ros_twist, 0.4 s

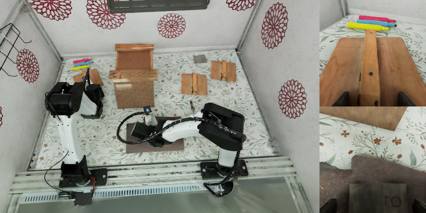R 218 -2 36, 67 9 -73, 21 -97 8, 85. L 494 338 17, 87 38 -31, 39 -92 -1, 55. Camera -186 -29 861, 53 -2 -85, -6 -100 -2

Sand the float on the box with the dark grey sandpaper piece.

right_twist: {linear: {x: 0.000, y: 0.000, z: 0.001}, angular: {x: 0.00, y: 0.00, z: 0.00}}
right_gripper: {position: 0.087}
left_twist: {linear: {x: -0.001, y: 0.000, z: -0.001}, angular: {x: 0.00, y: 0.01, z: 0.00}}
left_gripper: {position: 0.055}
